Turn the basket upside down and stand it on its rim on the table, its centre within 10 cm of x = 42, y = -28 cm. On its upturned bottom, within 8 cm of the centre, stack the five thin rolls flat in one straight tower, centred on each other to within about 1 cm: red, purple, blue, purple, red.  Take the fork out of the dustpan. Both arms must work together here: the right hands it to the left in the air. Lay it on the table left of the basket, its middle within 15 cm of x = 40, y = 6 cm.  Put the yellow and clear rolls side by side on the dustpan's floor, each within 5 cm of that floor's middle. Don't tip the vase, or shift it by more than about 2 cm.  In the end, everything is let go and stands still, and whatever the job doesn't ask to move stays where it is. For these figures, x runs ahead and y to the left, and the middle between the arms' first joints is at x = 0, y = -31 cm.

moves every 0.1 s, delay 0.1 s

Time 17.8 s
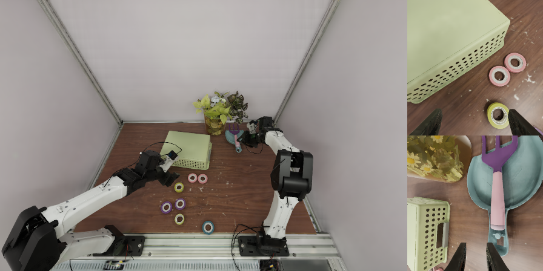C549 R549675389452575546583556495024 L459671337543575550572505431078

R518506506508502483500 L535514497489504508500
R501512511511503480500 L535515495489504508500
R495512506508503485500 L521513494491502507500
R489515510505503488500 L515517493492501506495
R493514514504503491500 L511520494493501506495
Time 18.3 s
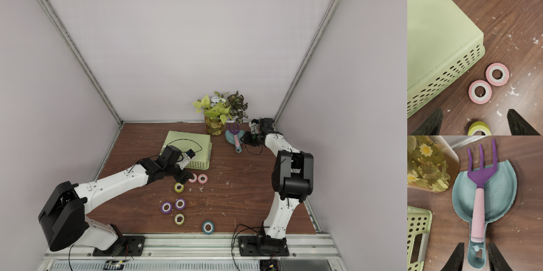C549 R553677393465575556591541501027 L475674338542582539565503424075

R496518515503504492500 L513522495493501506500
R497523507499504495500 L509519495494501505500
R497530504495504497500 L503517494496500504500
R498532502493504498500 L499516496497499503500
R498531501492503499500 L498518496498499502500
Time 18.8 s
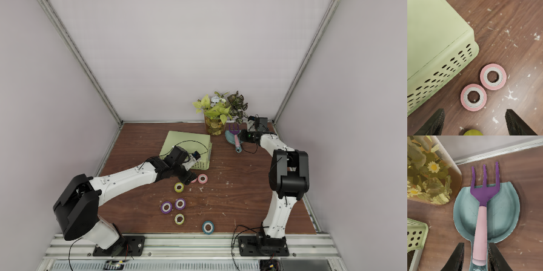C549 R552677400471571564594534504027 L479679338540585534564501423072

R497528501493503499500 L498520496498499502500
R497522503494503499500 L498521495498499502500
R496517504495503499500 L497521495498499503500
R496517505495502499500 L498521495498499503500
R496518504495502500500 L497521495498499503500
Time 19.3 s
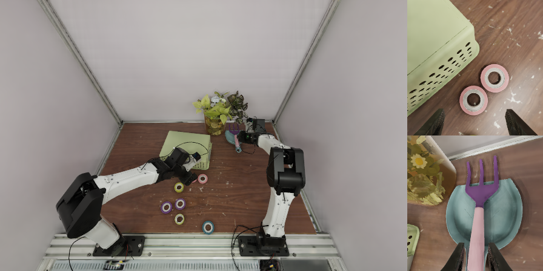C549 R552682402472573563594534503027 L480682338540585535564501423072

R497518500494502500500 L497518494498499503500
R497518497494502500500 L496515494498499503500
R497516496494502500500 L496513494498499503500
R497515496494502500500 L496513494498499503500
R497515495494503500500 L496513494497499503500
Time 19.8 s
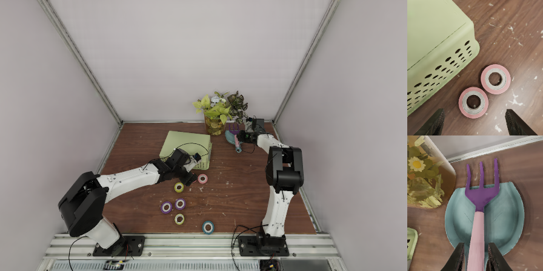C549 R551683404472572563594534503027 L480684338540585535564501423072

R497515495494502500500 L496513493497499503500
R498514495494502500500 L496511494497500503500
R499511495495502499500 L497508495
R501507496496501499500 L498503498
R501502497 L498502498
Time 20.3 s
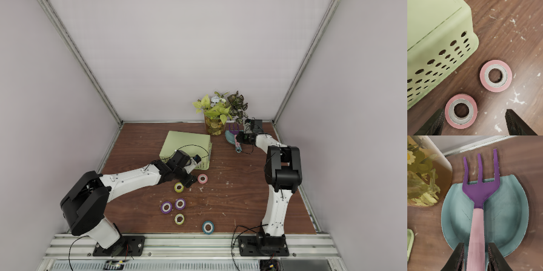C549 R551686403473575561594534500027 L479687337539586533564501423072

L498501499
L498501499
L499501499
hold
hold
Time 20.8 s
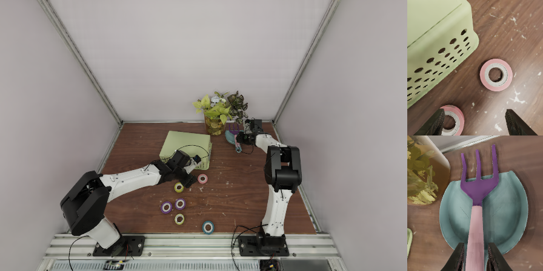C549 R551687403474576559594533499027 L479687337538586533564501423072

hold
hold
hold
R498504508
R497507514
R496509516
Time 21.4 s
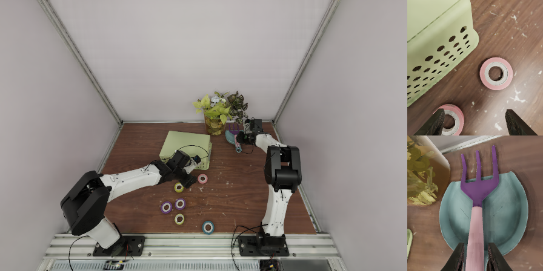C549 R551687404474576560594533499027 L479687337538587532564501423072

R496511512
R496510509
R497508508
R497506507
R497507506
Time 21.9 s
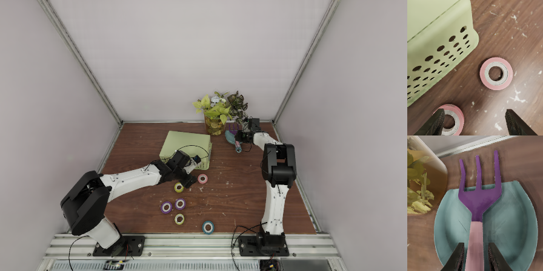C549 R550690409474576560594533500027 L479687337538587532564501423072

R497507506
R497508507
R497507505
R497505503
R498503500
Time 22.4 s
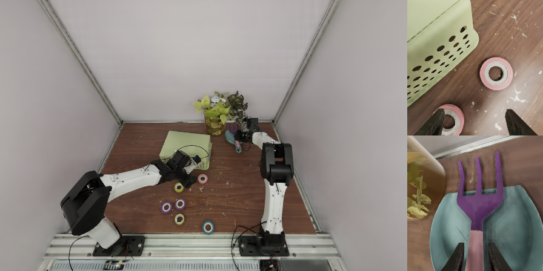C549 R549692411474576560594533500027 L479687337538587532564501423072

R498502500
R499502500
R499502500
R499502500
R499502500
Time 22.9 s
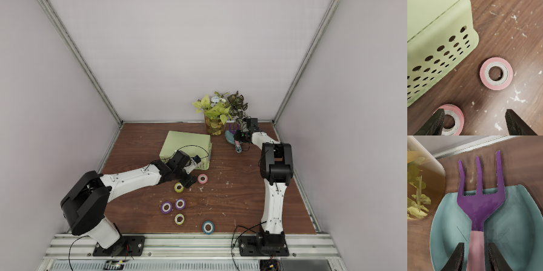C549 R549692411474576560594533500027 L479687337538587532564501423072

hold
hold
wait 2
L495500501500494500500
L490500501499487500500
L484500502499481501500
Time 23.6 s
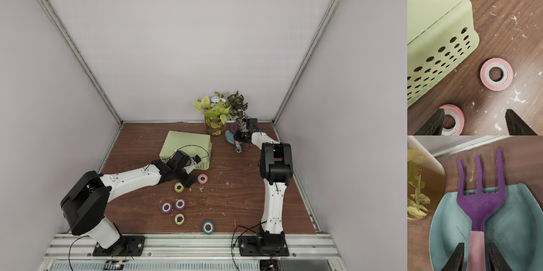C549 R549693411474576560594533499027 L479687337537587533565501424072

L479500502499476501500
L476500500499473501500
L474500499499473501500
L479497498500479500500
L480496499501480500500
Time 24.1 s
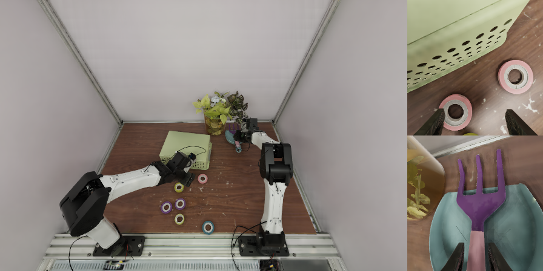C549 R549693411474576560594533499027 L474688339527588540583500444072

L481497498501482500500
L481497498501482500500
L483497497501485500500
L483497497501486500500
L483497497502486500500
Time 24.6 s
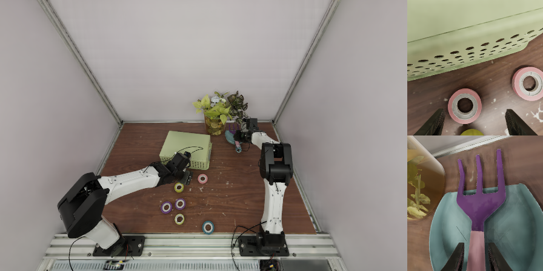C549 R549693411474576560594533499027 L470688340519587545592500460072

L482497497502485500500
L484497496502488500500
L487497496501492501500
L490497496501495501500
L492497496501496501500
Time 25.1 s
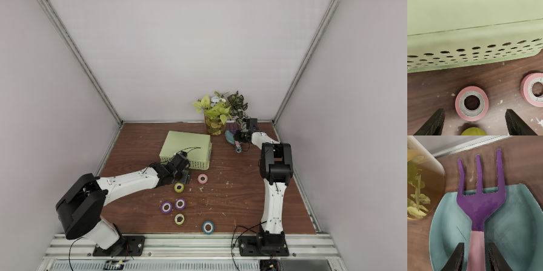C549 R549693411474576560594533499027 L467688341514587547596499472072

L492497496501497501500
L493497496
L493497496
L495499497
L497500499
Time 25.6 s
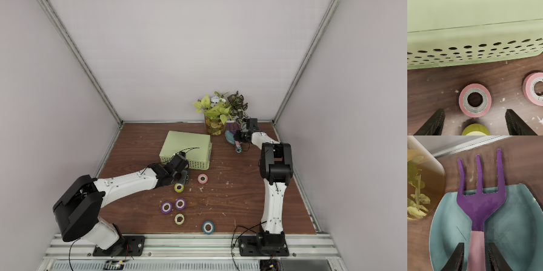C549 R549693411474576560594533499027 L466687340513587548597500474072

hold
hold
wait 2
L501512499
L501523499
L502529500
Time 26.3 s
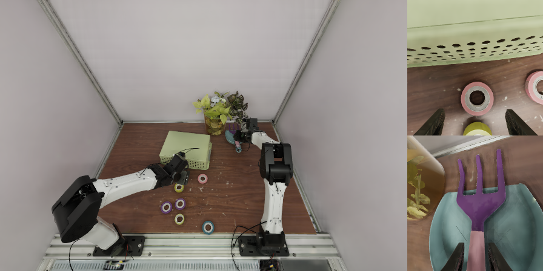C549 R549693411474576560594533499027 L465688339512587548597501475072

L504531503
L506524505
L506516505
L507510506502500498500
L506510505
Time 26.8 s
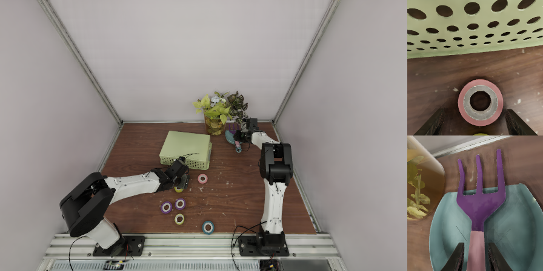C549 R549693411474576560594533499027 L464696338511587547597501474072

L504510504
L503509502
L503508502500500500460
L503507502500500500460
L502507502500500500460
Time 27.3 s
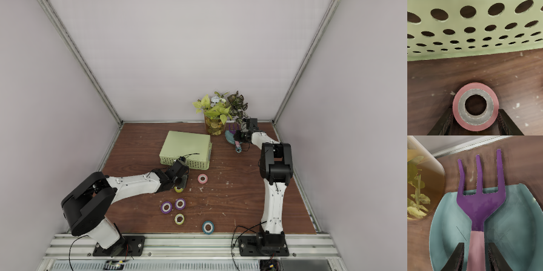C549 R549693411474576560594533499027 L465697339512587548597501474051

L502507502500500500460
L502507501500500500460
L500507499499500500460
L498490497
L497474495497501501490
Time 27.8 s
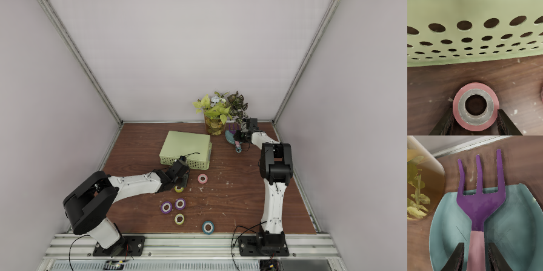C549 R549693411474576560594533499027 L466697341513585551597500475050

L490454496497501501490
L486435499
L483421504
L477420505
L478430507
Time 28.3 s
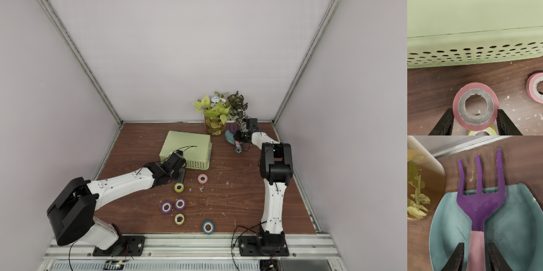C549 R549693411474576560594533499027 L462681341512586549597500476050

L482438507498503501490
L497458513498504501490
L510476516498504501490
L518496520498504501490
L521506522498503501490
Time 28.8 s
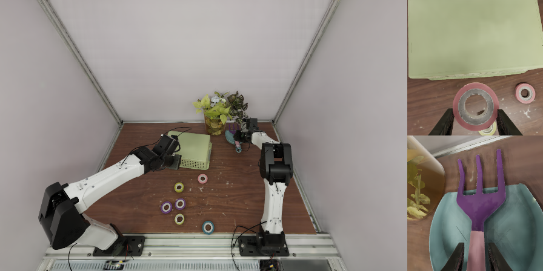C549 R549693411474576560594533499028 L460664348512586550597500477050

L515500515499503500490
L513492518502503498490
L511488521503503497490
L512490523503503497490
L508491519503502497490
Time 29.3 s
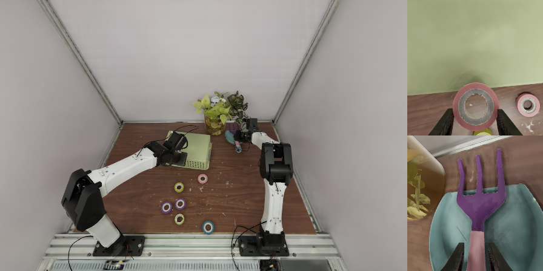C549 R549693411474576560594533499028 L465670355509588547597502476050

L505491517503502497490
L504487517504502496490
L505486519504502496490
L505486519504502496490
L505487518504502496490
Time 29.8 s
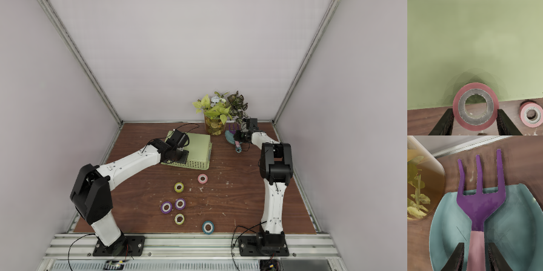C549 R549693411474576560594533499028 L466672359509588546597503476050

L504487517504503496490
L504487517504503496490
L504486515504502497490
L505484513504502497490
L505483510504502496490
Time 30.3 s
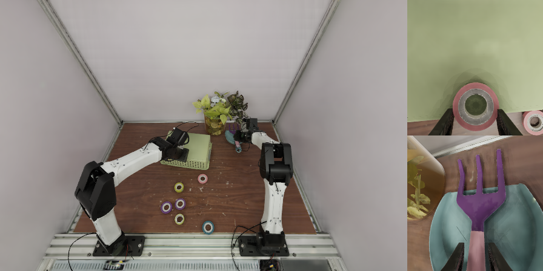C549 R549693411474576560594533499028 L466674362509589546597502476050

L504484509504502497490
L504484508504502497490
L503484508504502497490
L503486507503502497490
L502489505503501497490
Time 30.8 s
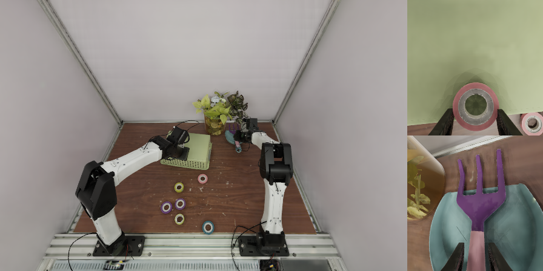C549 R549693411474576560594533499028 L466672363510588547597502475050

L501492502
L501494500
L501495499
L500495499
L499496499
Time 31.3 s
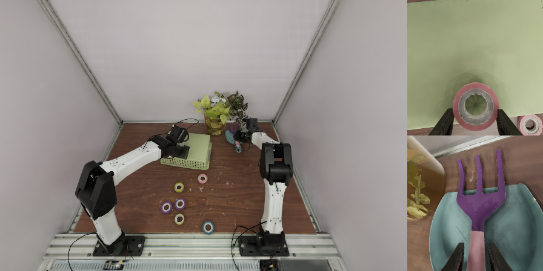C549 R549693411474576560594533499028 L467671365512587548597501474050

L499496499
L499498498
L499501498
L499503498
L499505498
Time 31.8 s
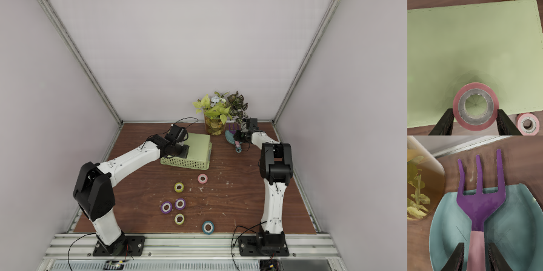C549 R549693411474576560594533499028 L467669365513586550597500474050

L499504499
L500503499
hold
hold
R500500500500499500472
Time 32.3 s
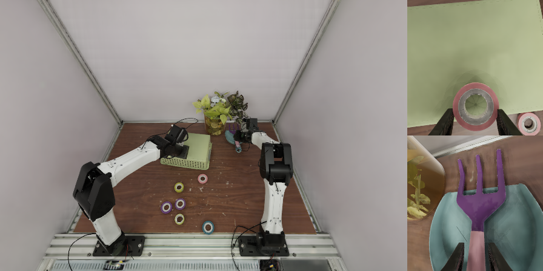C549 R549693411474576560594533499028 L467669364513586549597500474050

R500500500500499500472
R500500500500499500482
R500500500500499500482
R500500500500499501482
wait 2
R500493499 L498504511
